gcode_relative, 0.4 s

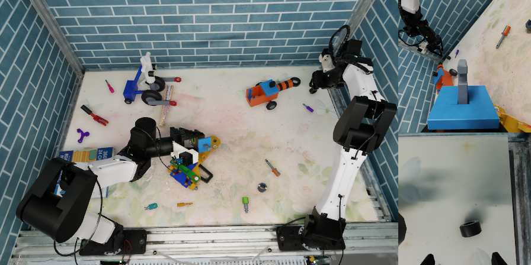R 564 -453 81, 50 2 -87, 1 -100 -1, 54. L 273 30 148, 24 -94 -23, -61 3 -79, 48. Camera -100 31 833, 51 0 -86, -2 -100 -1

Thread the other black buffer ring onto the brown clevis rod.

T1 G91 G1 X-0.8 Y-5.1 Z-8.2 A-0.1 B0.0 C0.4 S53.1
T2 G91 G1 X0.0 Y0.0 Z0.0 A0.0 B0.0 C0.0 S33.9
